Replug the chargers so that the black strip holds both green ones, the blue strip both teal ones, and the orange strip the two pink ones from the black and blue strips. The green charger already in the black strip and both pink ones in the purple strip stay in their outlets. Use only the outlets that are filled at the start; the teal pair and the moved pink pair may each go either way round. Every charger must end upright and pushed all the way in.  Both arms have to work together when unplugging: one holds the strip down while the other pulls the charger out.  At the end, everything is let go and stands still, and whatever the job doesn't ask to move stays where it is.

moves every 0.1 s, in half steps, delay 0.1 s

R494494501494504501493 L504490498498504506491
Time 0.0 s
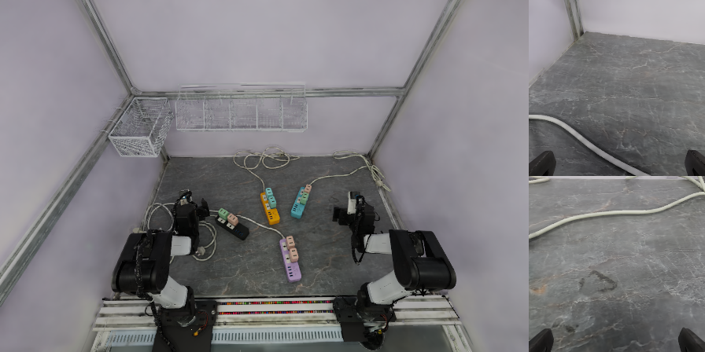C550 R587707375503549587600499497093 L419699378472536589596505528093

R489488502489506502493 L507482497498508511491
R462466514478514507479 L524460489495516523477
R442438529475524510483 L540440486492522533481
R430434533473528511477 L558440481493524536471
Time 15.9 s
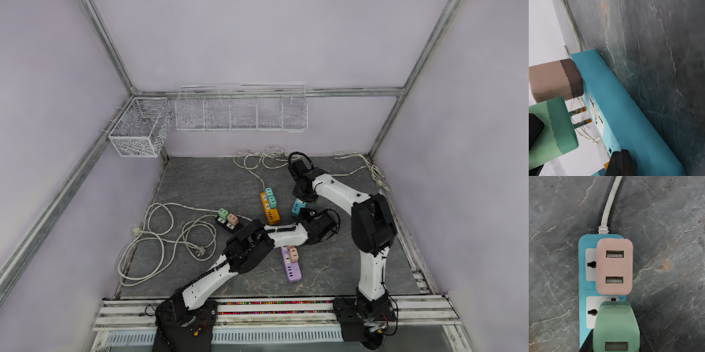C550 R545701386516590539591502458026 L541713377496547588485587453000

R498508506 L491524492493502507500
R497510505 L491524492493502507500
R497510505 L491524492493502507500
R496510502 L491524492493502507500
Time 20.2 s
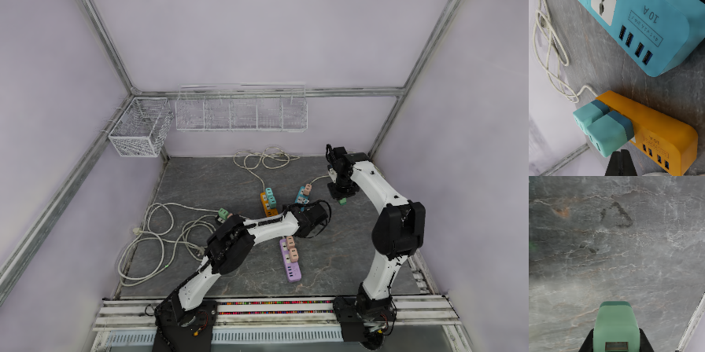C550 R579687372521597511594477523026 L516702370477561576497577437000

R545508450478468493490 L472488510516482472500
R551512445478464490490 L488484511518486473500
R557516439474460488490 L502474516521488475500
R561522437474456485490 L511462517522490478500
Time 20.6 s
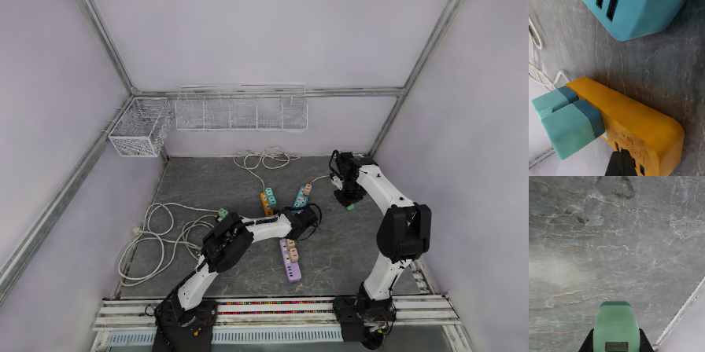C550 R586691364524597502588477541027 L510711369475564573504576435000

R557526442474454485490 L512458515520492480500
R551530445474454485490 L510456514520494484500
R546530449474454485490 L508456513518496488500
R539530452474452485490 L508454513518496490500
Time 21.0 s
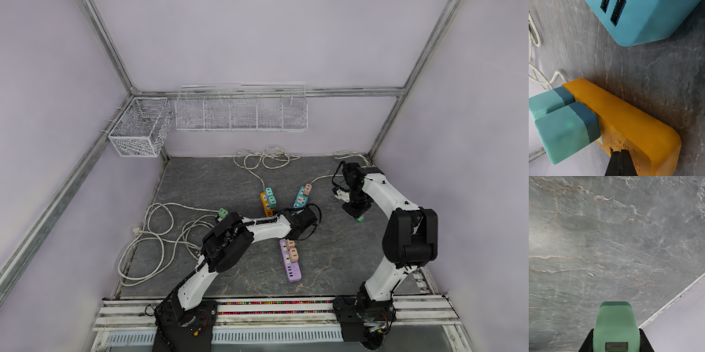C550 R594697355531595494576479562027 L511711369476564573509576436000

R535532454472454484490 L508454513518498490500
R526532457473454482490 L508452513518498490500
R519532460473454482490 L506452513517498492500
R507530464473454482490 L504452512516498494500
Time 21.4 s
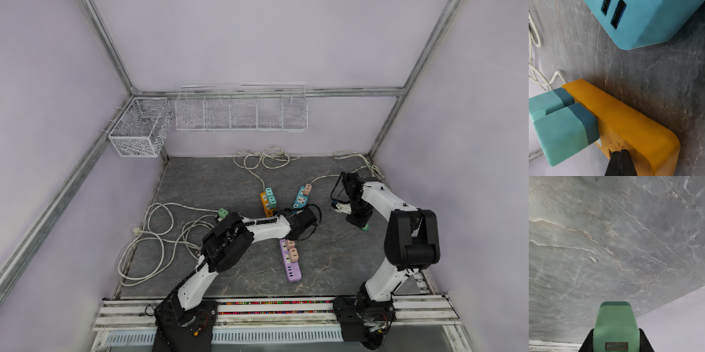C550 R598704348540591489559484579027 L511712369477564574510577437000

R496526469472454484490 L502454511515498495500
R485522478472456484490 L502458508512498496500
R484520480474462485490 L501468506508498498500
R487522480474470485490 L499484502
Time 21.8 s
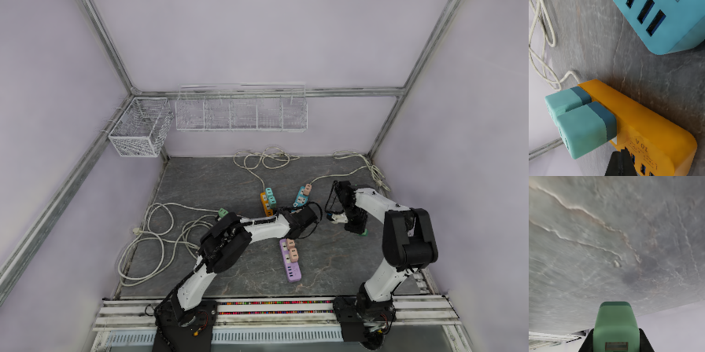C550 R596707347548587491539488591027 L511706371478560577513580442000

R493524478477478487490
R499524480481486490490
R503522481484490492490
R503520481484492492490
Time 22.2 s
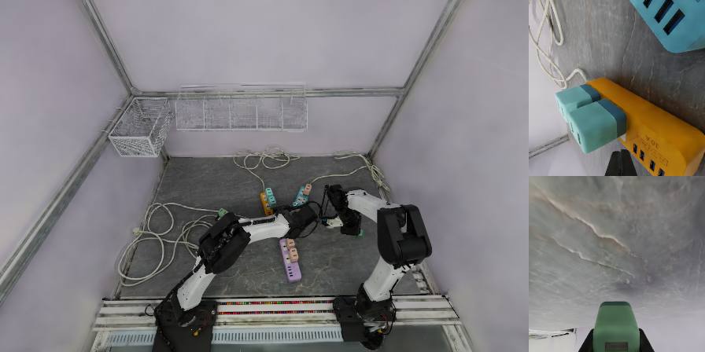C550 R594711346551585491531492595027 L511705371477559578513581443000

R503516481486494493490
R503516481486494493490
R506518480487496494490
R506516480486496496490 L504502501
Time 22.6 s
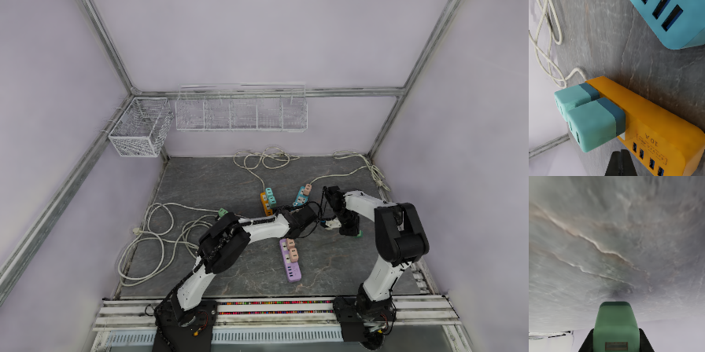C550 R593712346552585491529492595027 L511706371477559577512581442000

R506512480486498496490 L504502501
R506508480488498497490 L504502501
R506508480488498497490 L502504501
R506508480488498497490 L500504500
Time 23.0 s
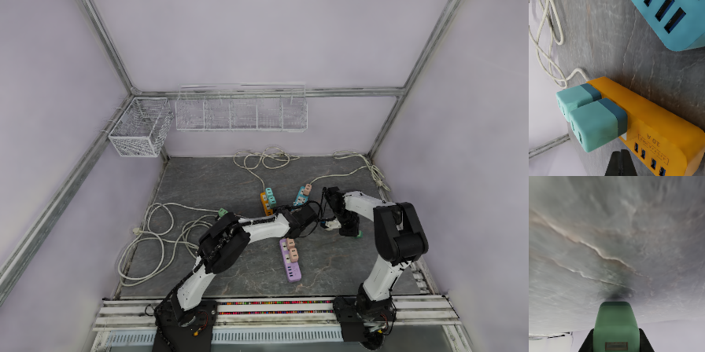C550 R593713346553584491529493595027 L511705371477559577513581442000

R506508480488498497490 L501504498
R506508480488498497490 L501506498
R503508481489500498490 L500506500
R502508482491500499490 L500506500
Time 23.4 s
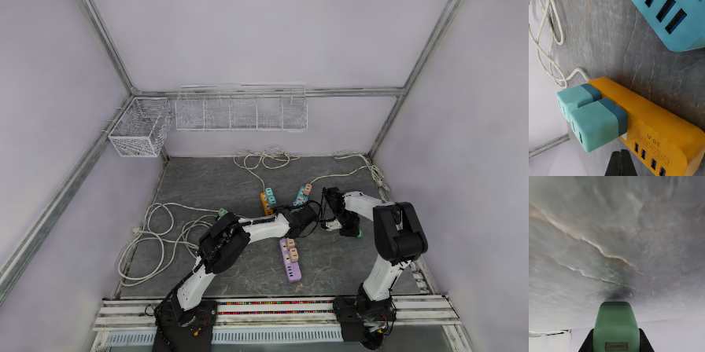C550 R594713346555583490527494596027 L511705371477559577513581442000

R498508484493502500490 L500504500
R496506488493502503490 L501504498
R495506489495502504490 L500504500
R493506493497502505490 L500504500
